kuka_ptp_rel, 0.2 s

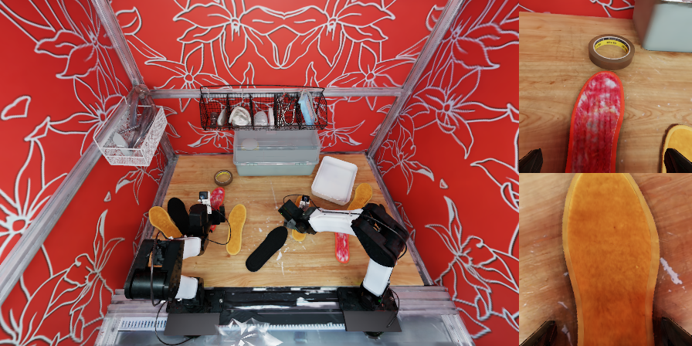R joints 46 106 56 -24 29 57, 310 -108 14, 51 -15 -85, -29 -96 0, 83. L joints -3 81 17 36 -1 -4, 354 288 72, 88 -3 -48, -1 -100 5, 95. Camera -133 76 886, 64 0 -77, -1 -100 0

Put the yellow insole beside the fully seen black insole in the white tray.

R: PTP_REL {A1 0.11, A2 0.03, A3 -0.28, A4 0.41, A5 0.28, A6 -0.17}
R: GRIP(76.6)
